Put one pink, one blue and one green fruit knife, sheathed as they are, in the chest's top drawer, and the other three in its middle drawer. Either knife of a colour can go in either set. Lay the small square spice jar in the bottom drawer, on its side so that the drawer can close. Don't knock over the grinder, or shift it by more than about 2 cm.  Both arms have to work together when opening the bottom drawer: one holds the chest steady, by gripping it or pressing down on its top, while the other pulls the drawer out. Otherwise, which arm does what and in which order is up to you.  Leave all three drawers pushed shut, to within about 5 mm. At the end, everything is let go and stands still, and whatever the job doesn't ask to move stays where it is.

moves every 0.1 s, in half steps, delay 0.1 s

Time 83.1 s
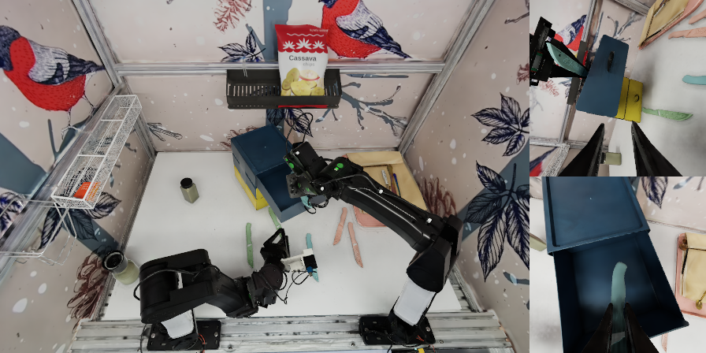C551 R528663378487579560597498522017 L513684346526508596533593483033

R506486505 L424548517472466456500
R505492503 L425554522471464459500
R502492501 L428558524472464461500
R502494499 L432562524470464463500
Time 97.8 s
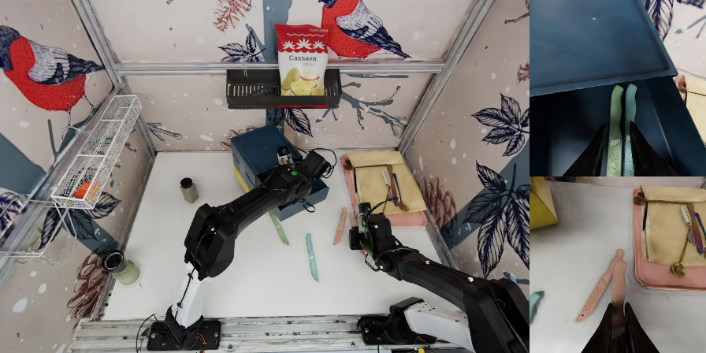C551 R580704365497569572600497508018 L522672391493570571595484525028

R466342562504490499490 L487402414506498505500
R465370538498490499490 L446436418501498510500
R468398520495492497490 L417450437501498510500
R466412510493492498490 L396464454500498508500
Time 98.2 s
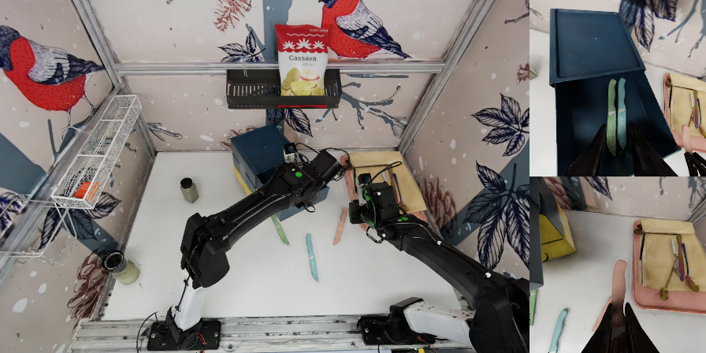C551 R576683374495568573599496511018 L521660378494568573597485521028

R473430508498494499490 L415474473500498506500
R469422509500496500490 L422484477502502506500
R464416511502496499490 L424496477502504506500
R455402516504496501490 L414504469502506508500
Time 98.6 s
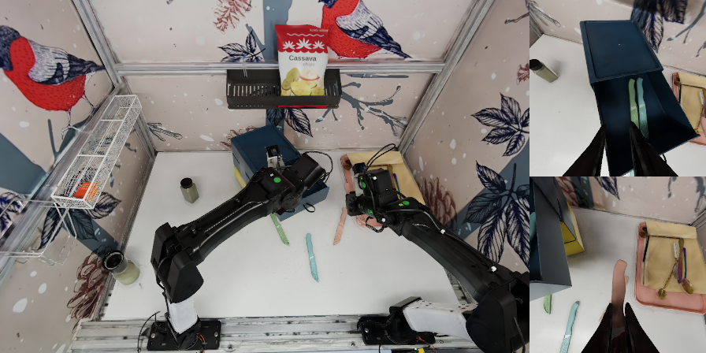C551 R571675374493574567598494517018 L507660373491568573597491521028

R465412515507498502490 L434492480502506501500
R459424510505500503490 L443500484504506499507
R450430507504500501490 L445518485504508499507
R434424509504500501490 L437542477501510504505
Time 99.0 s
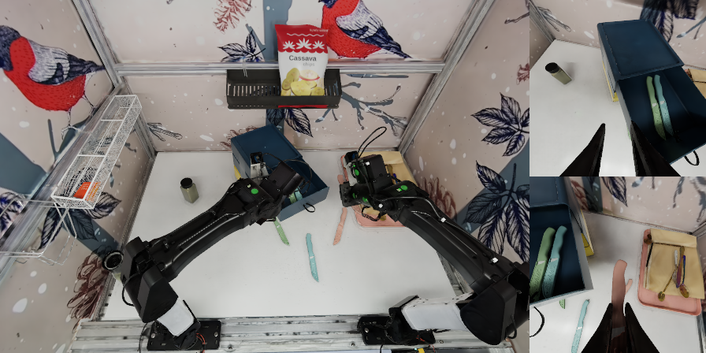C551 R563666376492575565597492521018 L496662368490567574598494518035

R451432510507502502490 L452528485500508500500
R450442509507504504490 L464528490503508497500
R443454506505504503490 L467536493505508496500
R426454510505502503490 L459556487502508499500
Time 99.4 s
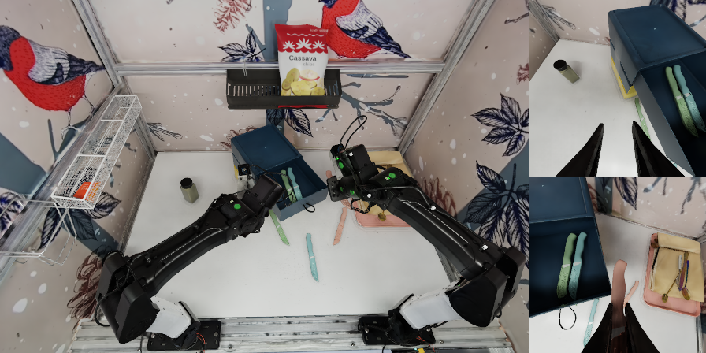C551 R554661376492577563597490524018 L486670365489567574599499515035

R434456511508502506490 L469540493501508498500
R440464510508504506490 L477538499505508494500
R438470510508506506490 L479544500507508494500
R429472515508504506490 L475554495505508494500
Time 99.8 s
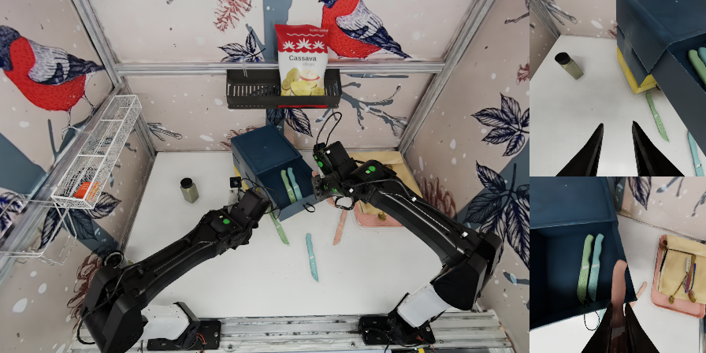C551 R543661375492579560596489528018 L479680362489567574599502513035

R433474512509504508490 L480546497503508495500
R448476514509506508490 L490530503504506493500
R460472514511506509490 L498520507506506492500
R465470515513506509490 L500518506506506492500
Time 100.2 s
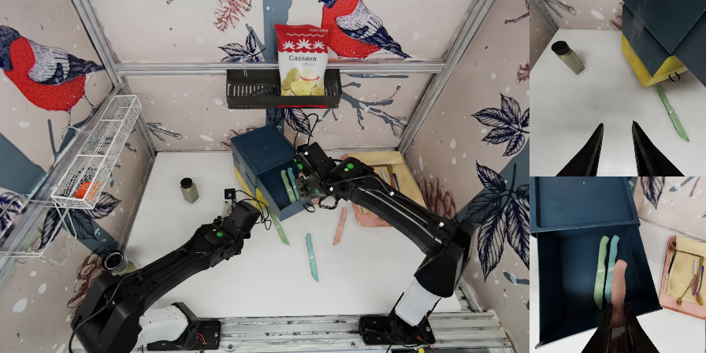C551 R533663375492581559595488529018 L475689361490567574599504511035

R469470514513506509490 L499516504504504493500
R469468515511506509490 L499510504503504491500
R471466515512506511490 L499506504503502491500
R475468516512506511490 L499506504504502493500
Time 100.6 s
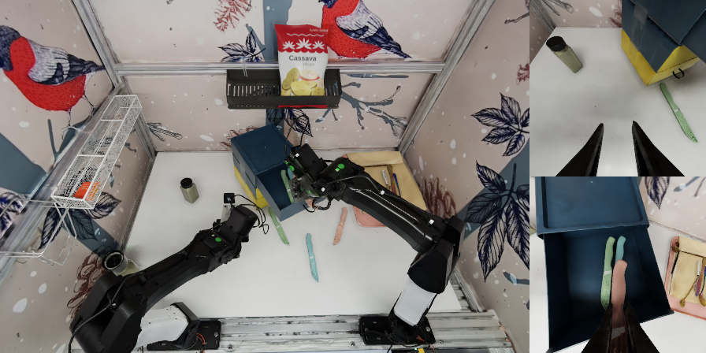C551 R530664376492581558595488529018 L474692360491566574599504509035

R475470514512504511490 L499508502502502493500
R473470514511504509490 L499510502502502493500
R477466513514504511490 L499504502502502493500
R481464514514504511490 L503500503502502493500
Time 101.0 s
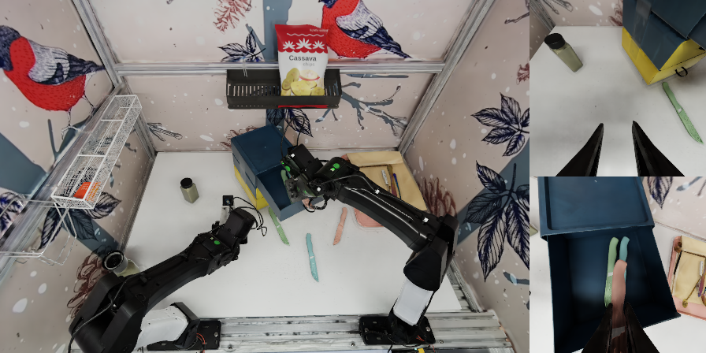C551 R527665376492581558595488530018 L473695360491566575600504509035

R488464514514506511490 L504494505502502493500
R490464516514506511490 L504494505502502491500
R488464514514506511490 L503496503500500494500
R488464514514504511490 L502496501500500494500
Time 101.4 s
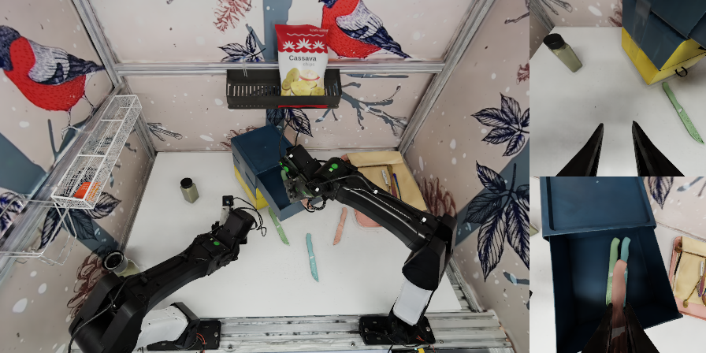C551 R527665376493581558595488529018 L473694361492565575600503508035

R488466514512504511490 L502496501
R491474511509502508490 L502496501
R494482508506502507490
R497490503
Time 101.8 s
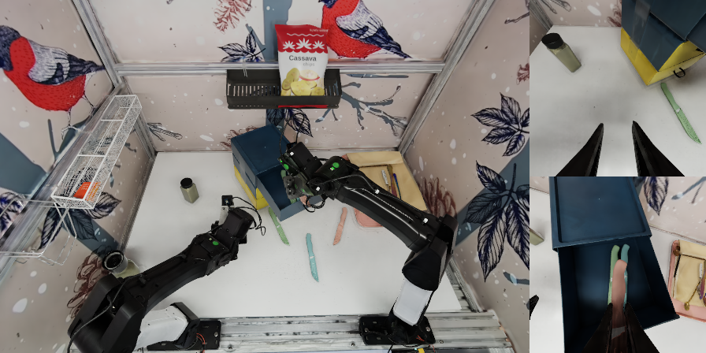C551 R526661377491578562596490527018 L474694361493566575600502508035

hold
hold
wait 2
R494498493498500507490
R487498491496502514490
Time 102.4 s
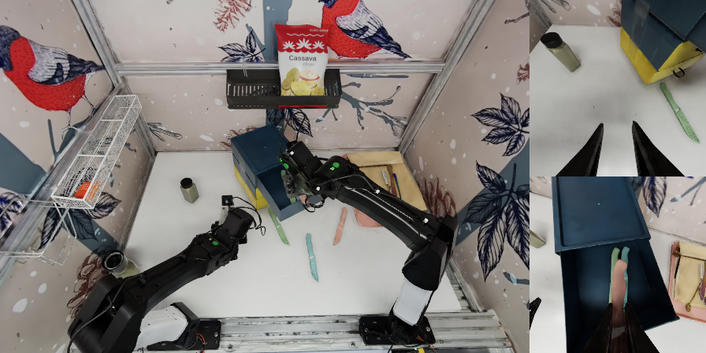C551 R526661377490577563596491527018 L474694361493566575600501508035

R474498483490504528490
R462498476485506542490
R460512485483504541490
R463524496483504534490
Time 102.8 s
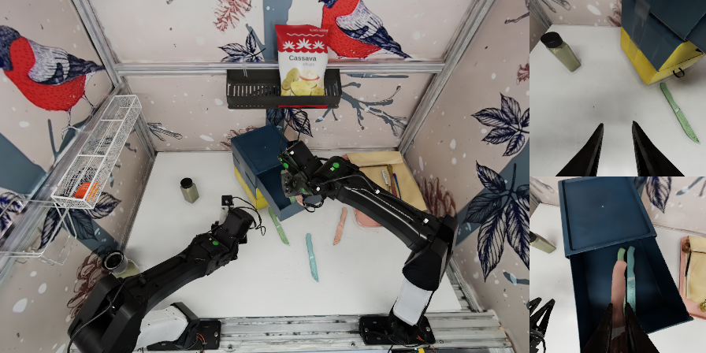C551 R522661376482578560597505523018 L474694361493566575600501508035

R470542519485502521490
R473554535487500512490
R478562552487500504490
R480558558488498502490
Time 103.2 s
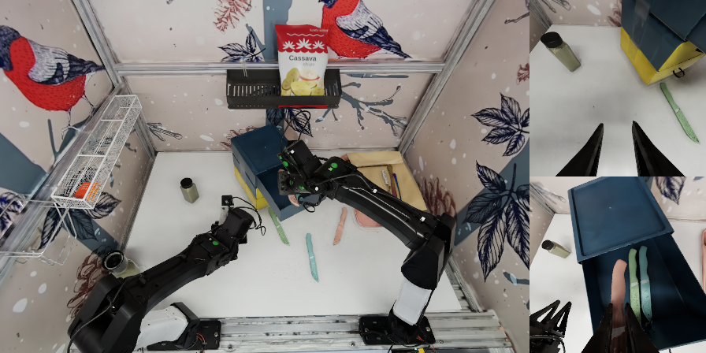C551 R518665380476579557597514521018 L474694361493566575600501508035

R479540554492496502490
R481528547497494503490
R486536529499494502490
R490552516498494501490
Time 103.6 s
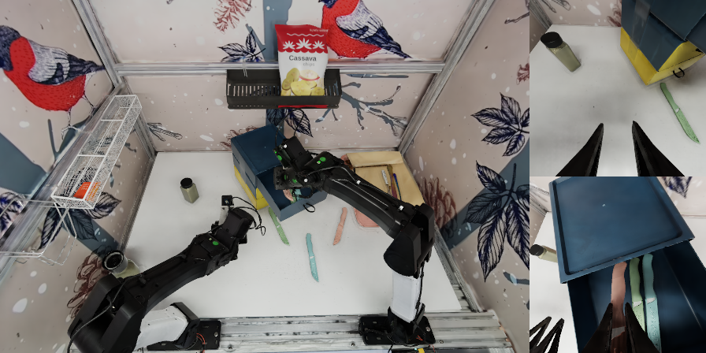C551 R515669388476579556597516520018 L474694361493566575600501508035

R495560506496494499490
R499564502496494499490
R499544502
R499528504
